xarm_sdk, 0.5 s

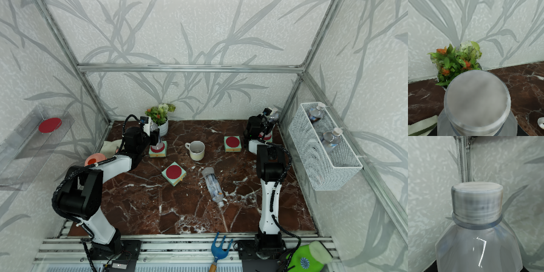R 601 -439 173, 61 -79 1, -79 -61 0, 53. L 509 201 185, 94 -19 -30, -20 -98 0, 52. Camera -114 -55 896, 63 -1 -77, 0 -100 1
right.set_servo_cartesian([601.1, -439.3, 173.1, 5.3, -89.4, 122.4])
right.set_gripper_position(474)
left.set_servo_cartesian([508.7, 201.3, 184.6, 179.5, -72.7, -10.9])
left.set_gripper_position(467)

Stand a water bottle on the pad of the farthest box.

right.set_servo_cartesian([601.1, -439.3, 170.0, 98.9, -89.0, 28.9])
right.set_gripper_position(110)
left.set_servo_cartesian([509.3, 201.1, 176.6, 179.5, -71.9, -10.9])
left.set_gripper_position(107)
